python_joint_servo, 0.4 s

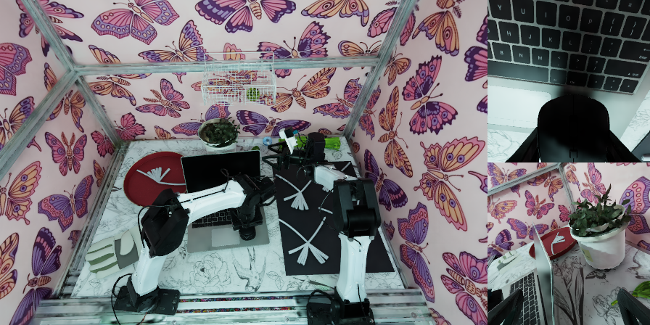R joints 9 127 88 22 -68 3, 508 -63 178, 21 97 -10, 91 -23 -34, 92. L joints -50 120 95 -67 0 -68, 257 5 55, -2 1 -100, 32 -95 -2, 58. Camera -102 -29 881, 62 6 -78, 8 -100 -2
right.servo_j([0.164, 2.222, 1.534, 0.382, -1.179, 0.053])
right.gripper.move(0.092)
left.servo_j([-0.870, 2.098, 1.660, -1.162, -0.007, -1.187])
left.gripper.move(0.058)

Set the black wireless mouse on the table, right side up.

left.servo_j([-0.870, 2.072, 1.670, -1.177, -0.007, -1.187])
left.gripper.move(0.053)
